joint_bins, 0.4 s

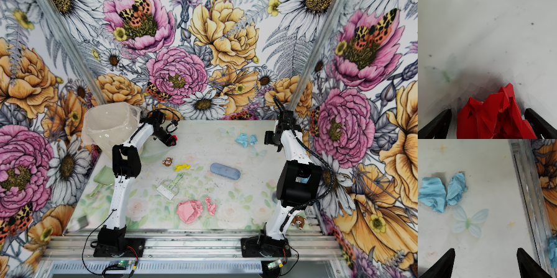R joints -13 105 91 -46 0 -1, 450 -404 156, 48 -11 -87, -20 -98 1, 71. L joints -9 152 139 -56 14 32, 576 173 17, 30 -29 -91, -69 -72 0, 84. Camera -130 -72 878, 64 0 -77, 0 -100 0

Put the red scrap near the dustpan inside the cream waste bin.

128 128 128 128 128 128 191 128 129 129 128 128 128 121
